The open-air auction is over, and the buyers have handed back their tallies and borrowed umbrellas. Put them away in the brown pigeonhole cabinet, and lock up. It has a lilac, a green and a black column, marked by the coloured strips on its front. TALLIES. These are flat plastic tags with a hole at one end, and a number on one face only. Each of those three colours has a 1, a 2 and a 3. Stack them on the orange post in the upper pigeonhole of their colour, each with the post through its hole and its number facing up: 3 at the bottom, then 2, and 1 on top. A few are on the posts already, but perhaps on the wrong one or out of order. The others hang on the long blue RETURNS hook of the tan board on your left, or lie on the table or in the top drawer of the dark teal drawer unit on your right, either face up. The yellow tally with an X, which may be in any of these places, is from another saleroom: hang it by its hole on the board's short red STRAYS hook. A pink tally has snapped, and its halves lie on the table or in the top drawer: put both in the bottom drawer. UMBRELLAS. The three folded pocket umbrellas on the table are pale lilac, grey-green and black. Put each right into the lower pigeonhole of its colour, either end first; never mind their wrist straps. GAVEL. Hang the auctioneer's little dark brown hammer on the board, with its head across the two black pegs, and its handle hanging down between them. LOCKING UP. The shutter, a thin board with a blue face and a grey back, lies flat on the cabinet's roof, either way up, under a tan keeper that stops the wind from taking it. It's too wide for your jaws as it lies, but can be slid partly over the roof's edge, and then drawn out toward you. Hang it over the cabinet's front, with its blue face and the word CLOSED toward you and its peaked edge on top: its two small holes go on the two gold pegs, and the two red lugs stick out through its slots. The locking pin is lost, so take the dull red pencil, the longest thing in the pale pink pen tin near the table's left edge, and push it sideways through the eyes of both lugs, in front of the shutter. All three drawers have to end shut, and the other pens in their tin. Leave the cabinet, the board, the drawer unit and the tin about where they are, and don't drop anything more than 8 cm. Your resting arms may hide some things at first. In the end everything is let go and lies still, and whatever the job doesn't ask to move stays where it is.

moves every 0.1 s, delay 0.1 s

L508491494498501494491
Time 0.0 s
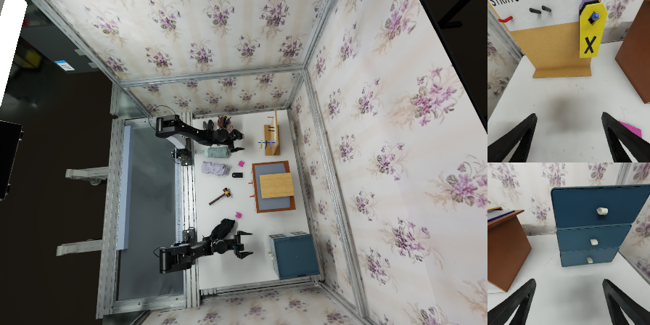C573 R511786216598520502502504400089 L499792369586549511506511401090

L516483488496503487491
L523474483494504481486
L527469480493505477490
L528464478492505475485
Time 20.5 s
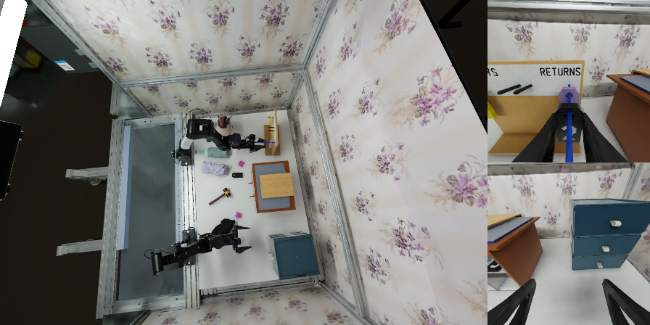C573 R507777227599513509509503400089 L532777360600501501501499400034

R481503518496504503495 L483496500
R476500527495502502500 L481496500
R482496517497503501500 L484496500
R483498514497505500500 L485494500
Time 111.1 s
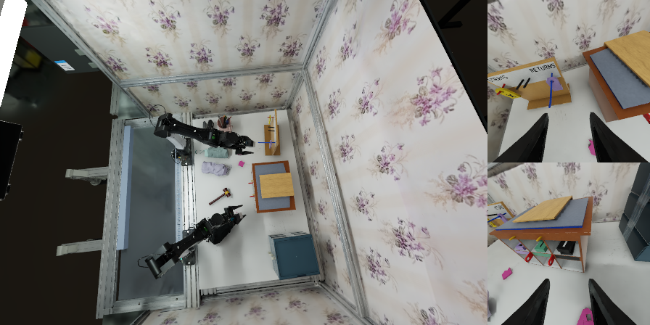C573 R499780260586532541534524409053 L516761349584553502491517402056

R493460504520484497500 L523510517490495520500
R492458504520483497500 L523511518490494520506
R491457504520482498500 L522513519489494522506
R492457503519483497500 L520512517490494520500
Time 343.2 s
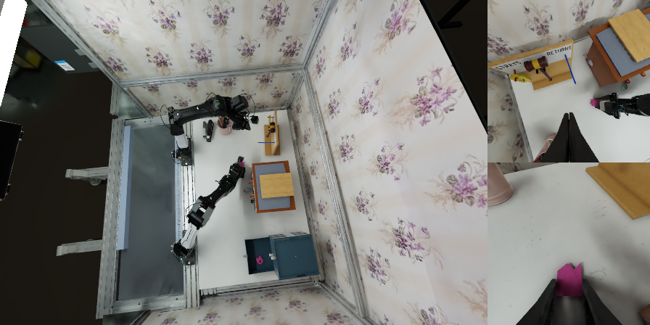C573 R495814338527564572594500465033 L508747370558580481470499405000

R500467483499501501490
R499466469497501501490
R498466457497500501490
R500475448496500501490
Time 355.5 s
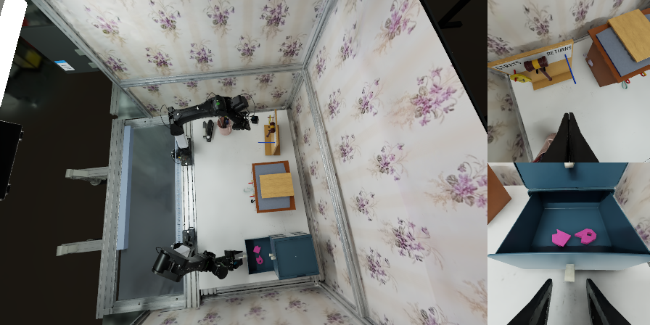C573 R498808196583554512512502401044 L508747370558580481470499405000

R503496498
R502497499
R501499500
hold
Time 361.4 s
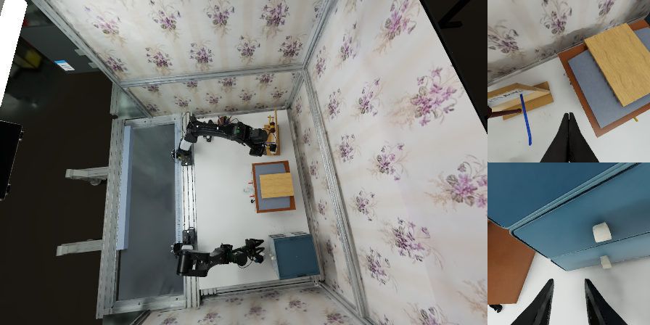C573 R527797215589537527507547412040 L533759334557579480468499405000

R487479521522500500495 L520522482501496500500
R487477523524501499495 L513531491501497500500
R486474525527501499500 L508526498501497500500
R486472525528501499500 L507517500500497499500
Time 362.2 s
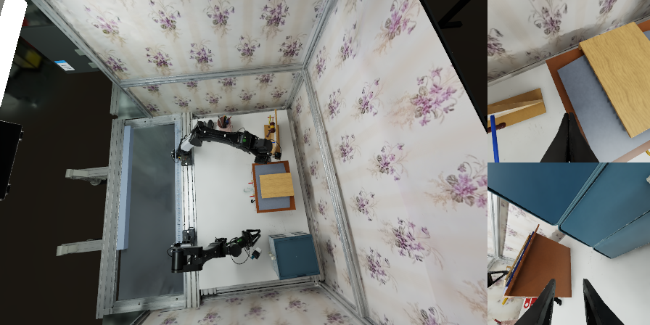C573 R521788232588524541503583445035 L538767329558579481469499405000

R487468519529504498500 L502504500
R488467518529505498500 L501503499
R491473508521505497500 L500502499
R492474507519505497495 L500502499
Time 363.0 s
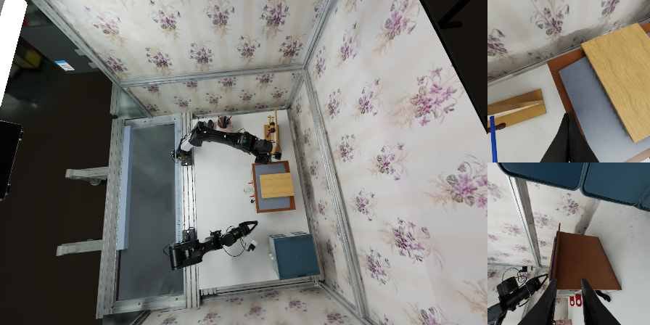C573 R518779245589510545498598482031 L538767329558579482471500404000

R493484499510504497500
R492485500510503497500
R492485500509503497500
R493486500509503497500
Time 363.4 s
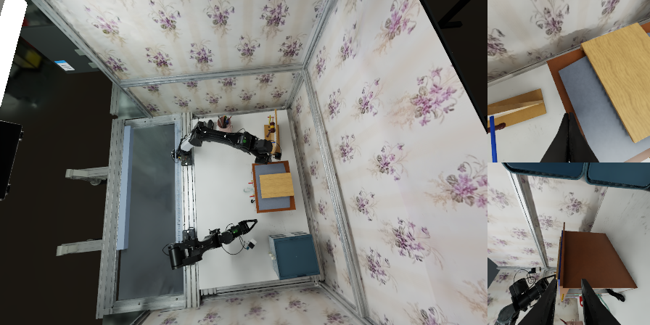C573 R517776247590505544498600492031 L538767329558579482471500404000

R492487500508503498500
R493488499507502498500
R494490496505502498500
R494491494503502497500
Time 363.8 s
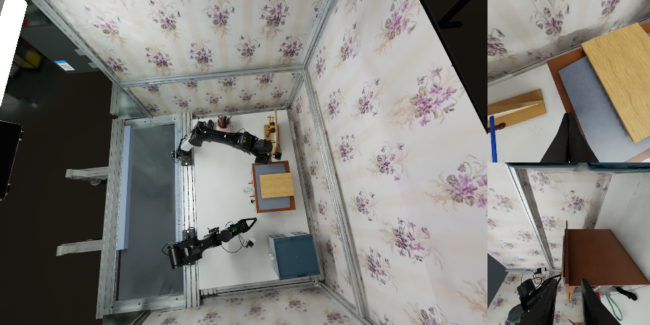C573 R516775249590503544497600499031 L538767329558579482471500404000

R494491494501502496500
R494492494501502496500
R494493495500502497500
R496493496500501497500
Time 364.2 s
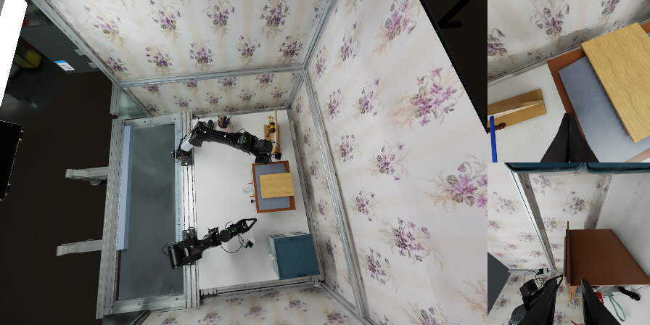C573 R516774248590502543498600501031 L538767329558579482471500404000

R498493497
R499497498
hold
hold
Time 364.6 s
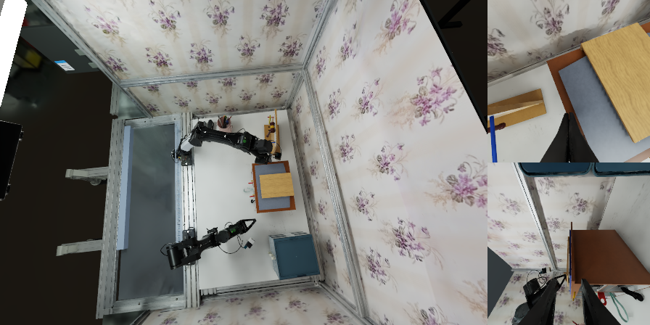C573 R515772248591499542500600502031 L538767329558579482471500404000

hold
hold
L500506501500500502500
L499510501500500503500
L499512502501500503500
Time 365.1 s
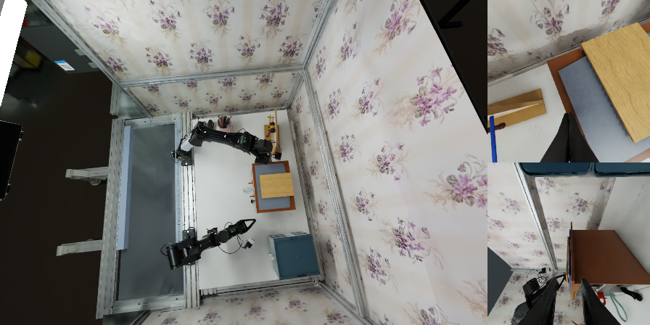C573 R515773248591499542500600501031 L538767329558579482471500404000

L500514502501500504500
L500516502501500504500
L500517501501500504500
L500514501501500503500
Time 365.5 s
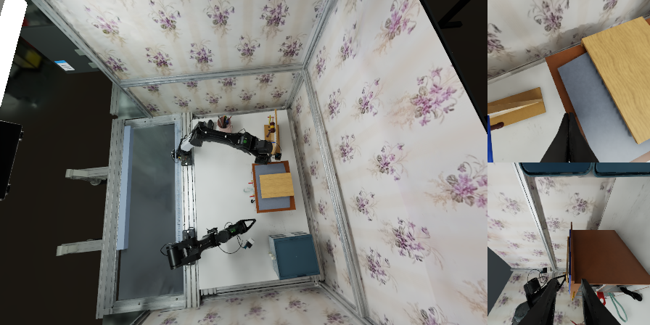C573 R515773248591499542500600501031 L538769329557580482471499404000

L501515501501500503500
L501516501501500504500
L502515500501500503500
L501513500
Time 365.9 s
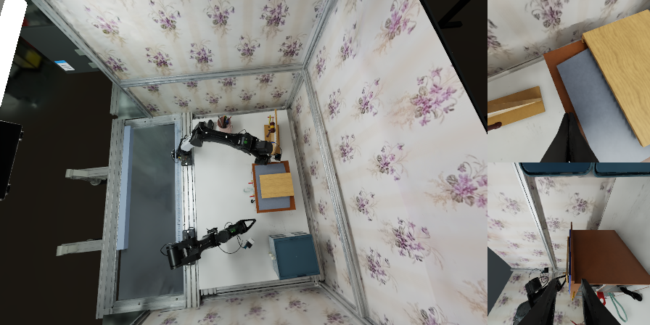C573 R515773248591499542500600501031 L538772329555582482471499404000

L501509501
L501507501
L502506501
L502506501
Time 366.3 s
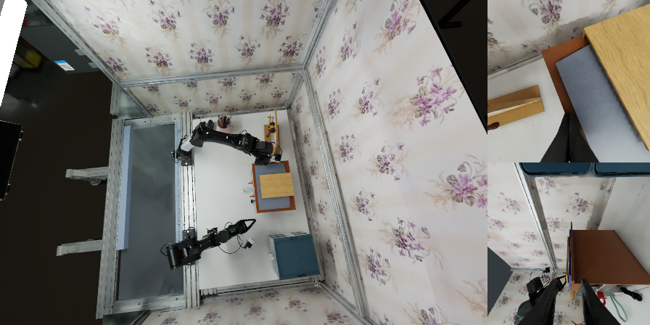C573 R515773248591499542500600501031 L538773329554582483471499404000

L502505501
L501505500
L501505500
L501504500
L501504500
L501504496
L501504491500502501500
L501504486500503500500
L500503481500504500500
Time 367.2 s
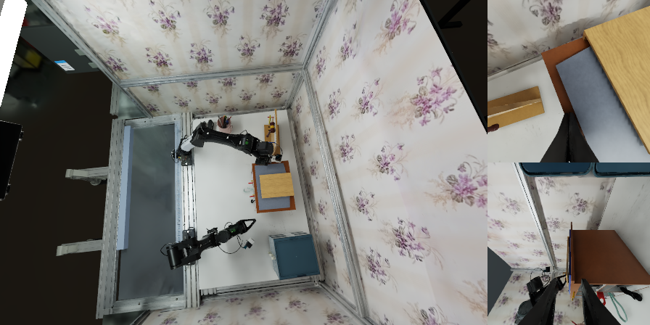C573 R515773248591499542500600501031 L539773328555582483471500404000

L499503477500504500500
L499503474499505501500
L498503474499505501500
L497503475499505501500
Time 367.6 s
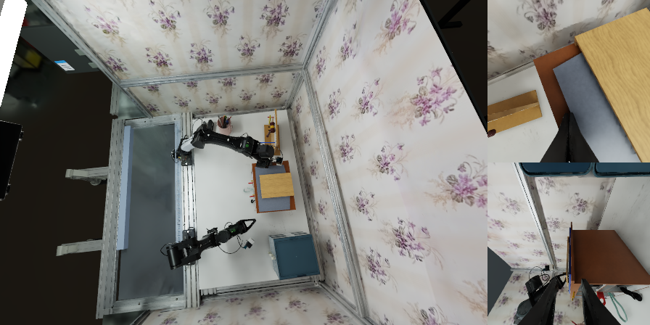C573 R515773248591499542500600501031 L540773324556581482468501405000

L495503479499505502500
L494503483498504502500
L494503483498504502500
L494503483498504502500
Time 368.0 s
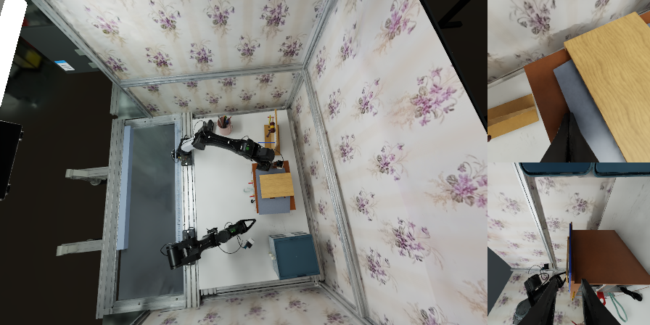C573 R515773248591499542500600501031 L541773321557580482467502406000

L494503480498505502500
L494503478498505502500
L494503480498505502500
L493503484498504503500
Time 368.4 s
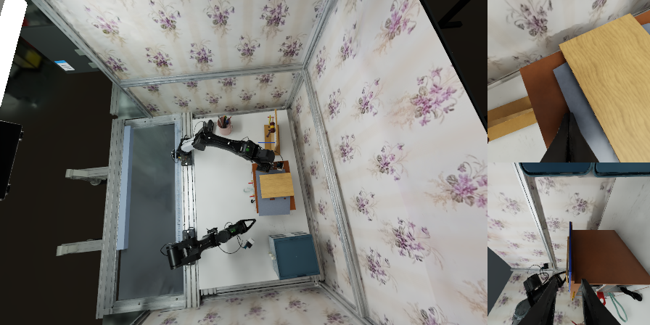C573 R515773248591499542500600501031 L541773318557580481465502406000

L493503487498504503500
L493503489498504503500
L492503489498504503500
L492503489498503503500
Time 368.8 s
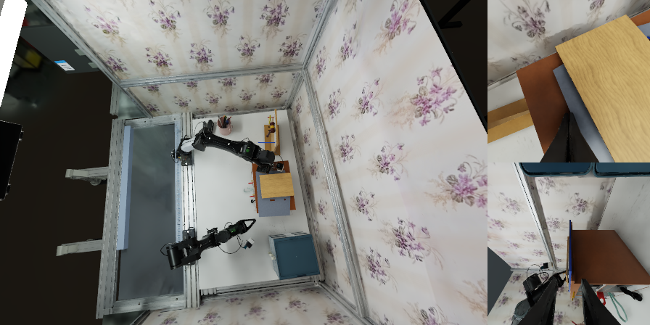C573 R515773248591499542500600501031 L541773317557580481465502406000

L493503490498503503500
L493503490498503503500
L494503492498503503500
L495503496
L497503500
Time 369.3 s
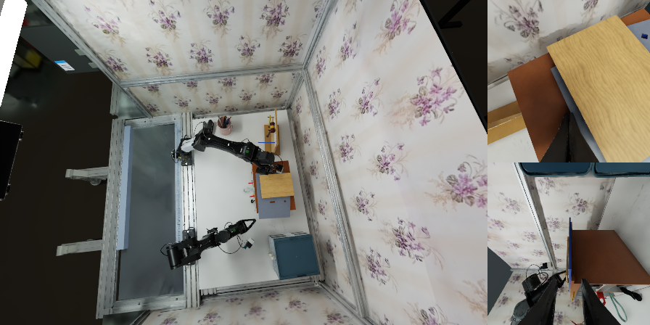C573 R515773248591499542500600501031 L540773315556580477462500408000

L498503501
L498503501
R511499508500502500500 L498491505
R522499516 L497480508
R529498519 L498469518501497500500
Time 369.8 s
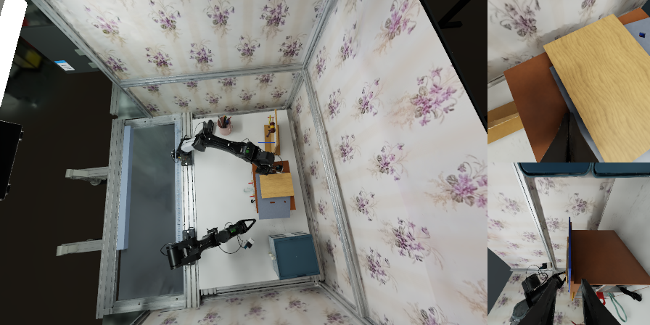C573 R517773248591499541500600501031 L539773314552582476461498408000

R528500517 L500462527501495497500
R521502511 L504458531501493494500
R513503507 L507458533501493492500
R508502505 L509459532501492490500
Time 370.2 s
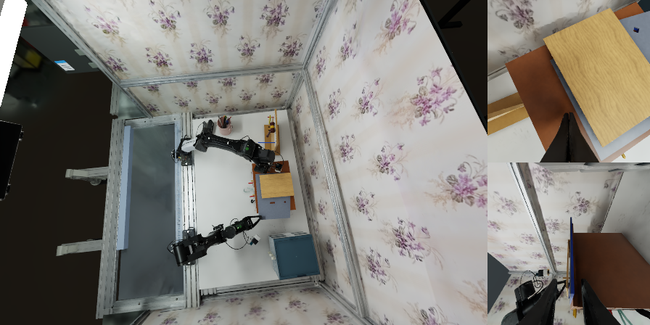C573 R524772252591499541501600501031 L536769316548584476462496408000

R504501505 L510461529501493490500
R504500505 L509461526501493489500
R504500505 L510458523501494488500
R504499505 L511460523501494488500
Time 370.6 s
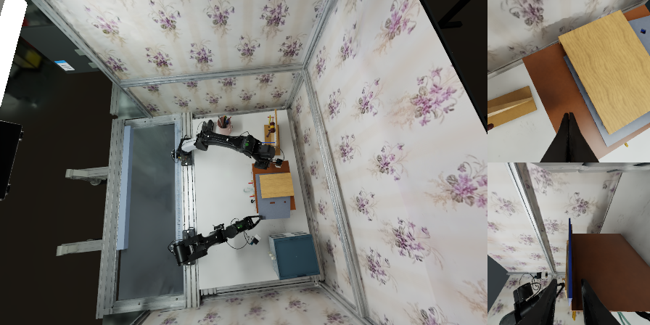C573 R524773252591500541500600501031 L535767321547585478465495407000

R503500504 L511458522501494487500
R502501502 L512458523501494487500
L511460523501494487500
L511459521501494487500
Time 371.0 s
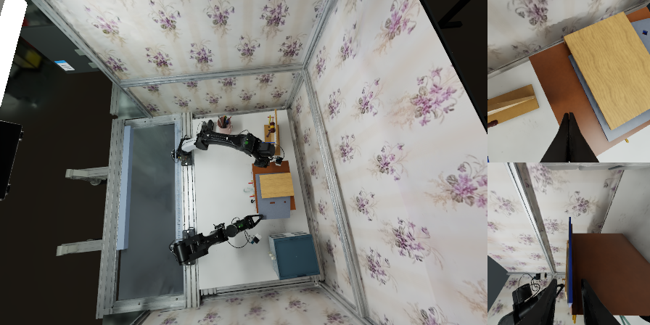C573 R525773253591500541500600501031 L535765323548585479466495406000

L511462519501494487500
L511462517501495487500
L512462516501495487500
L512462516501495487500
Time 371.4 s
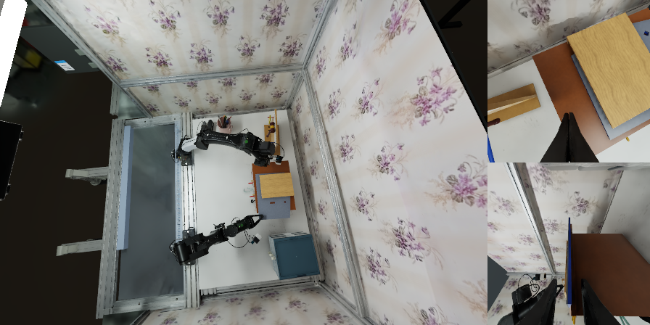C573 R525773253591500540500600501031 L535765324547586479467495406000

L512462516501495487500
L510468515501495488500
L507473511501496490500
L504478505500498492500
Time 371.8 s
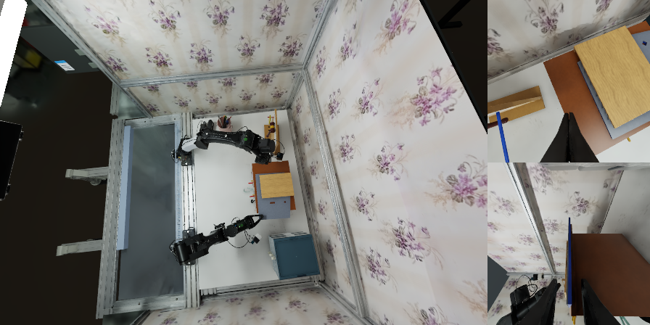C573 R525773253591500540500600501031 L537760327553583481469498405000

L502489501500499496500
L501502500
L501510499
L500511499500500503500
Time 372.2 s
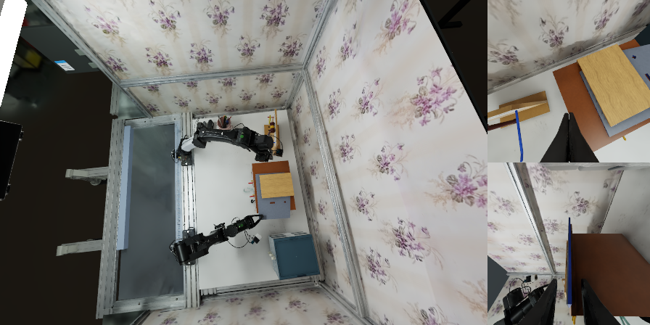C573 R525773253591500540500600501031 L538753328560578481470500405000

L500511499
L500510499
L500508499
L501506499
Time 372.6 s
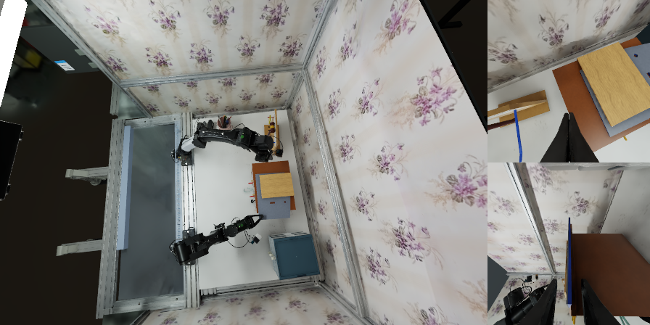C573 R525773253591500540500600501031 L538754328559579482470500404000

L501506499
L501505499
L501505500
L500503500
hold
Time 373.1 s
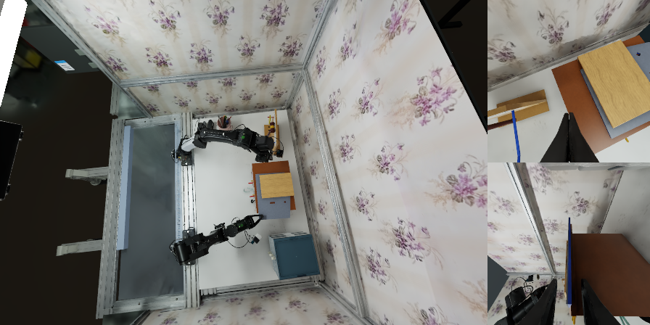C573 R525773253591500540500600501031 L538756328558579482471499404000

hold
hold
R500499500500501500469
R499499500500501500469
R500499500500501500488
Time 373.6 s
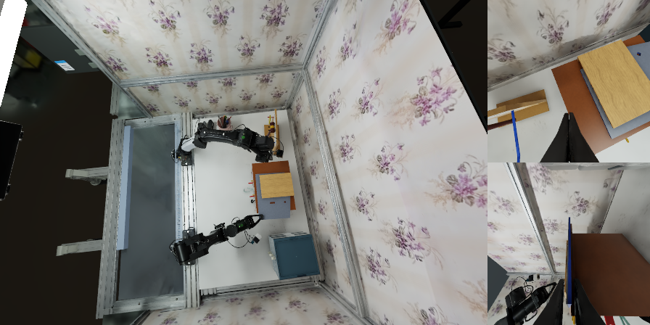C573 R525773253591500541500600501008 L538756328558579482471499404000

hold
R500499498500501500495
R500499498500501500495
hold
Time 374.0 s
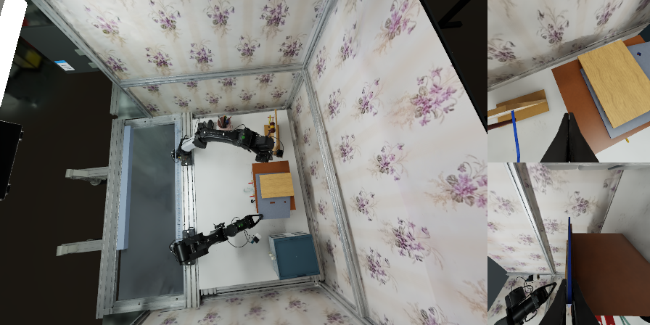C573 R525773253592500540500600501005 L538756328558580482471499404000

hold
L500498500
L500498500
L500498500
L500498500
L500498500
L500498500
L500498500
L500498500
L500498500
L500498500
L500498500
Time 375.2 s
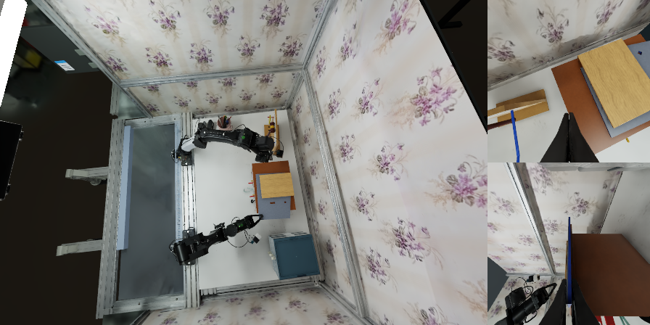C573 R525773253592500540500600501005 L538756328557580482471499404000

L500498500
L500498500
L500498500
L500498500
L500498500
L500498500
L500498500
L500498500
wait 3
R485500499
R470500498
R471500499
R469500505
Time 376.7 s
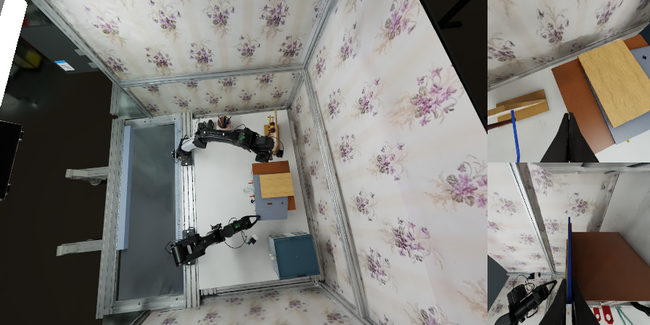C573 R518773252592500540499600500005 L538756328558580482471499404000

R468501508
R474501507
R474500512
R474500516
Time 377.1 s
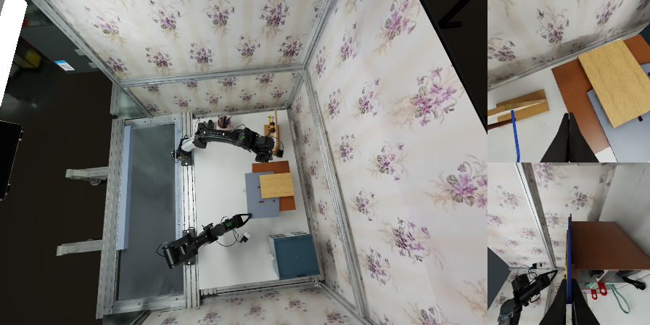C573 R509773255591500540500600500005 L538756328558580482471499404000

R477500515
R476500515
R475500515501503500495
R479500511501503500495
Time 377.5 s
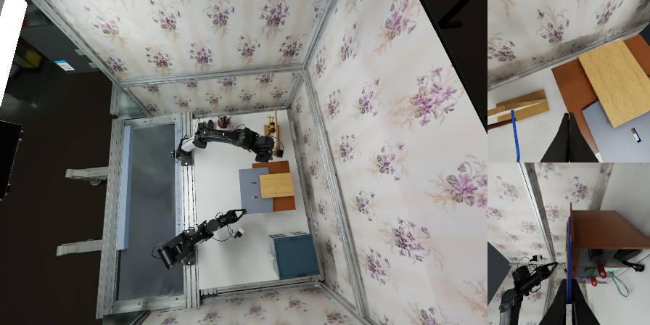C573 R501773261591500542500600500005 L538756328558580482471499404000

R476500514
R475501514501504500495
R479501511501504500495
R479500511501504500495
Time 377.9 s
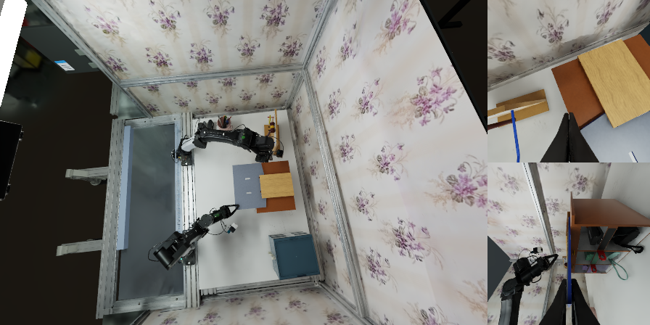C573 R491773268590500544500600500005 L538756328558580482471499404000

R481500508501505500495
R480500509501504500495
R486501506501503501495
R490501503501504501495
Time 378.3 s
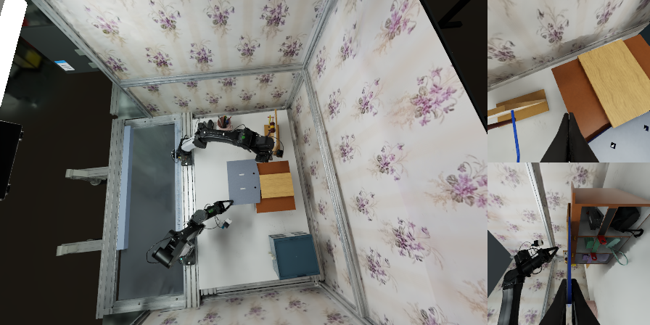C573 R484772273590499543500600500005 L538756328558580482471499404000

R491501503500504501495
R489502506
R491502506
R494503505
